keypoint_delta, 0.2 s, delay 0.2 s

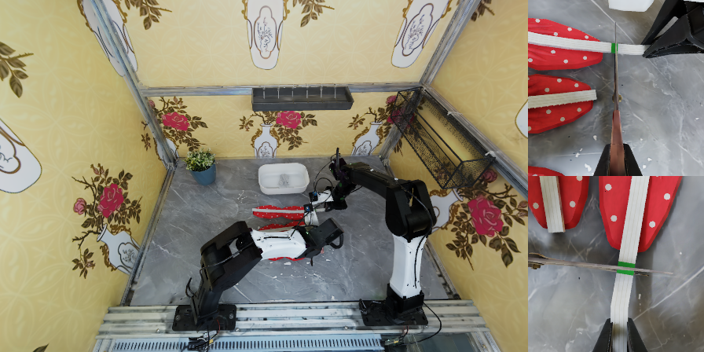R 258 805 514, -26 97 -2, -9 0 100, 11. L 188 771 391, 29 72 63, 93 -36 -2, 9. Camera 851, -1 75 66, 100 2 0

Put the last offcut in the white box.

R501501500499499512500499489 L511539474478471534495464534
